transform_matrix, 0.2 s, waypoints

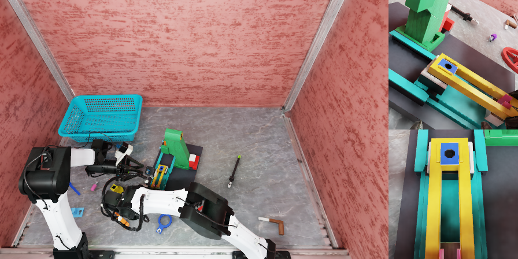R 243 88 55, 69 -18 -70, -24 -97 1, 32. L 325 152 68, 5 -96 -26, -91 -15 39, 44. Camera -123 -66 882, 63 -1 -78, 0 -100 1
right matrix: 0.682 -0.239 0.692 0.243 -0.159 -0.971 -0.179 0.088 0.714 0.012 -0.700 0.055; gripper: 0.032
left matrix: 0.415 -0.909 0.045 0.325 -0.222 -0.149 -0.963 0.152 0.882 0.390 -0.264 0.068; gripper: 0.044

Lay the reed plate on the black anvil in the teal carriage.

right matrix: 0.682 -0.241 0.690 0.245 -0.159 -0.970 -0.182 0.087 0.714 0.014 -0.700 0.051; gripper: 0.029
left matrix: 0.415 -0.909 0.044 0.325 -0.221 -0.148 -0.964 0.152 0.882 0.391 -0.262 0.068; gripper: 0.043
